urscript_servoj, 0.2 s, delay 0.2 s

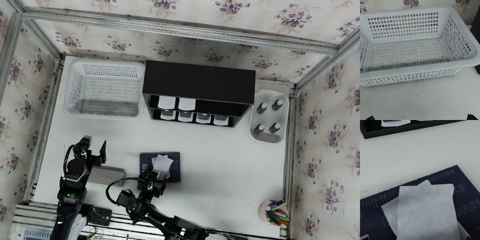R joints 76 125 78 -40 60 87, 229 44 48, 87 -16 -47, -19 -98 -2, 77. L joints 0 43 29 -11 1 0, 297 301 195, 91 0 -42, 0 -100 0, 75. Camera 157 -62 1481, 22 4 -97, 20 -98 1
servoj([1.3266, 2.1789, 1.3581, -0.7025, 1.0533, 1.5138]) # right
rq_move(47) # right
servoj([0.0022, 0.7564, 0.5147, -0.1970, 0.0164, -0.0071]) # left
rq_move(55) # left

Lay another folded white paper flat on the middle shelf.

servoj([1.3259, 2.1799, 1.3516, -0.7014, 1.0503, 1.5114]) # right
rq_move(46) # right
rq_move(56) # left
